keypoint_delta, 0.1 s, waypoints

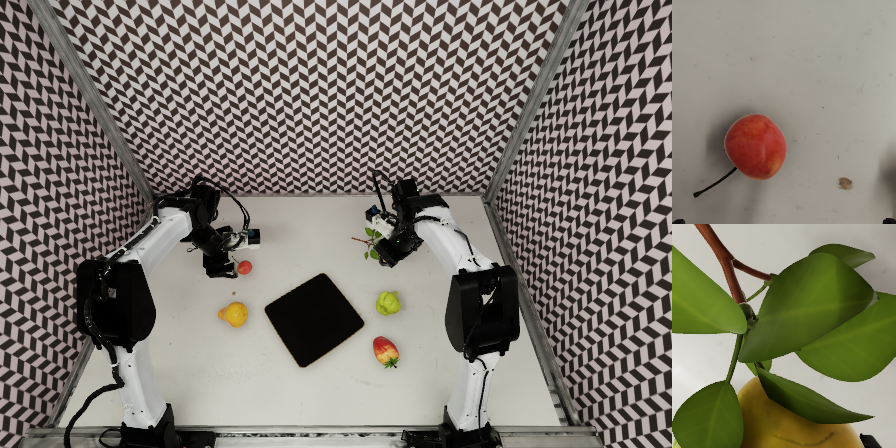R 138 766 526, -17 97 19, 76 1 65, 54. L -279 792 526, 25 96 12, 21 7 -98, 80. Camera 886, 0 77 64, 100 0 0

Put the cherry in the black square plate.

R500504501531500525469500471 L496495510507500498497501505
